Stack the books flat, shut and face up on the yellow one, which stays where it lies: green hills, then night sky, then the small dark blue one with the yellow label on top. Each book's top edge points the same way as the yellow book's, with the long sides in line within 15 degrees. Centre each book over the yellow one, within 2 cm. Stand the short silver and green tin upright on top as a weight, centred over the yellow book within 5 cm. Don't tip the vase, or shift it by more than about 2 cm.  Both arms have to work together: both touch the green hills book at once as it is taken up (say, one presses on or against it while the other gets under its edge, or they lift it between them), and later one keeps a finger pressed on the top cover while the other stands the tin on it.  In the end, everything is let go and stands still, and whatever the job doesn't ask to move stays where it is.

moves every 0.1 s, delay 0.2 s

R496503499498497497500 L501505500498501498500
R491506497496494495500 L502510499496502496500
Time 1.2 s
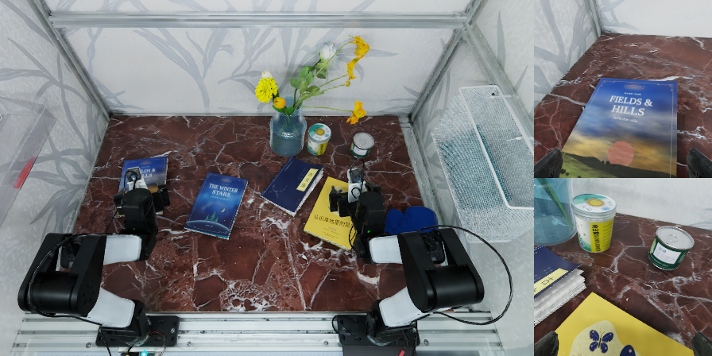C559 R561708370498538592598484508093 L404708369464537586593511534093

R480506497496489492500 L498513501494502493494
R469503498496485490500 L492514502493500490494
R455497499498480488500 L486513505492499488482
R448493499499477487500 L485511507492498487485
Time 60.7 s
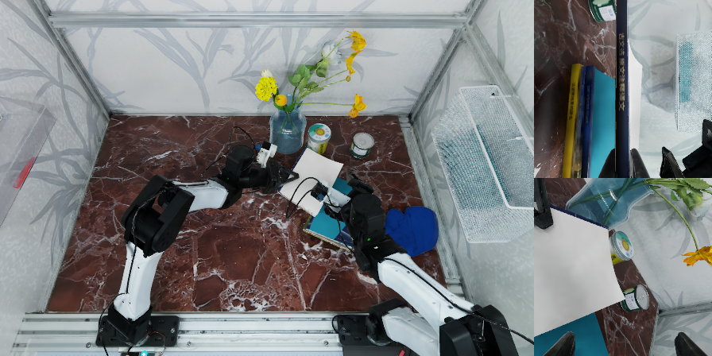C559 R550686362492533594555423532071 L522702373596523517525404490009

R547514541483506542510 L525496488495496494491
R538520546484503539508 L526501488496496495491
R531526548485501537500 L527504489497495496491
R517532547486498531500 L525502492500495496491
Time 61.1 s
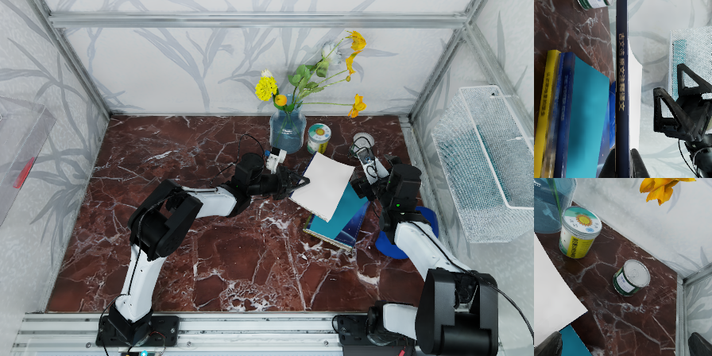C559 R573688377494543590585455527088 L530701367596520518521402494009

R508535545487496527500 L523498495502495495491
R500534538489495521500 L520493499504495495491
R497534533490495518500 L518490501506496494491
R494530524492496514500 L516486503507496494491
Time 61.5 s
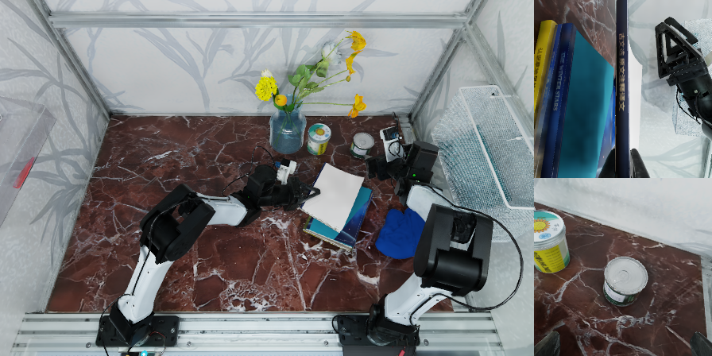C559 R584698395484550585595485527090 L537706361596522518522403498009

R496528520493496511500 L515484503507497493491
R496521512494497508500 L513486503507498493491
R497516508496497505500 L511490503506499493491
R498510502497498502500 L508497503504500495491
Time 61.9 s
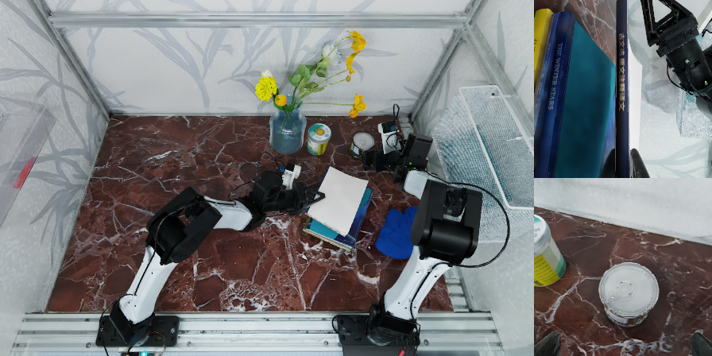C559 R584707405476553582596498529090 L540708359596521520522403496009

R499507500498498501500 L506501502502500497491
R499506499 L506496503503500496491
R499506499498498501500 L506490503504500495491
R498507498498498501500 L506486504504500495491
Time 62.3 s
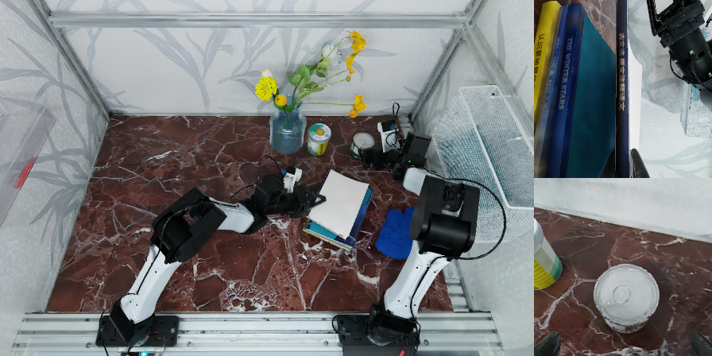C559 R584708407476553581596499529090 L541712359596521520522403496009

R499507498498498501500 L506486503504500495491
R499507498498498501500 L506486503504500495491
R498507498498498501500 L506486503504500495491
R498506498498498501500 L506487503503500496491
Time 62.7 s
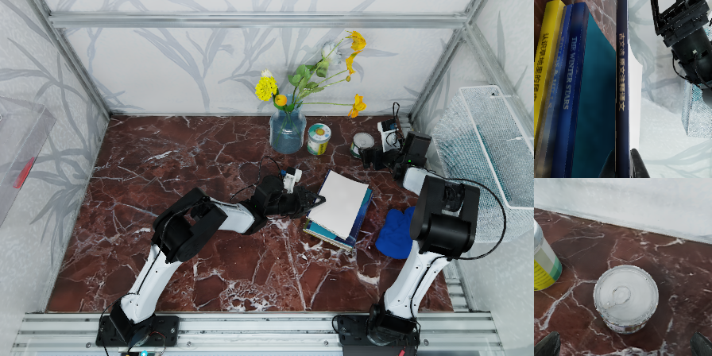C559 R584708407476553581596499529090 L541712359596521520522403496009

R499504498 L504490502502500497491
R499502498 L502494501
hold
hold
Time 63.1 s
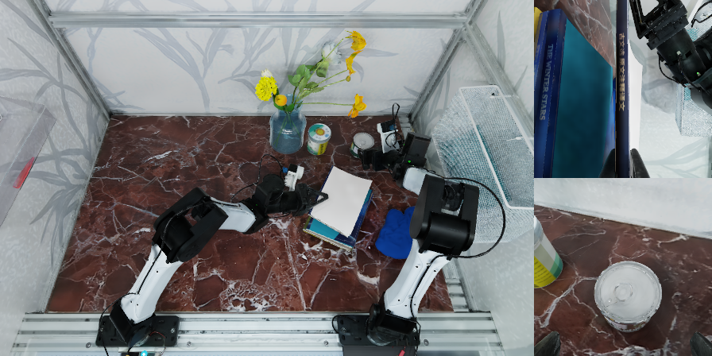C559 R584710407475554580595501530090 L543709360597517520518402493009

hold
hold
hold
L501502501501499499491
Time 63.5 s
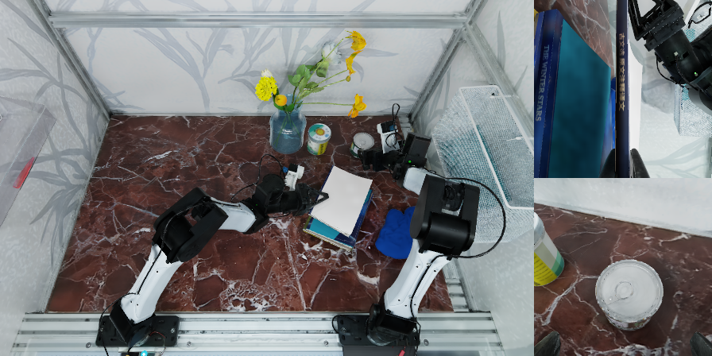C559 R584710406474554580595501531090 L543708360597516520518402493009

L502502501
L502515500500499502505
L502527500498499505500
L500529500495498510514
L498527501493497515510
L497518500490497520525
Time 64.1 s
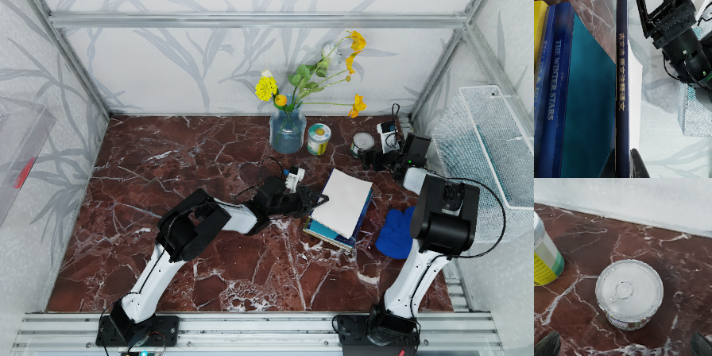C559 R584710406474554580595501531090 L543712359596518520519402494011

L496513499488497524517
L495503498488498525528
L492505495486498527518
L491504495488499526522
